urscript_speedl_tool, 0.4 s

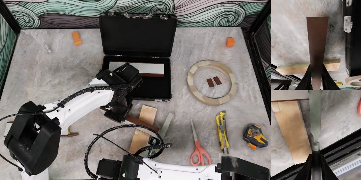R 32 789 86, 17 97 18, 89 -8 -45, 20. L -45 775 279, 10 99 -4, 45 -1 89, 22. Camera 840, 0 89 45, 100 0 0

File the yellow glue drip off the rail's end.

speedl(in_tool([0.059, 0.000, 0.013, 0.00, 0.00, -0.02]), a=5) # right
rq_move(255) # right
speedl(in_tool([0.000, 0.000, 0.000, 0.00, 0.00, 0.00]), a=5) # left
rq_move(255) # left
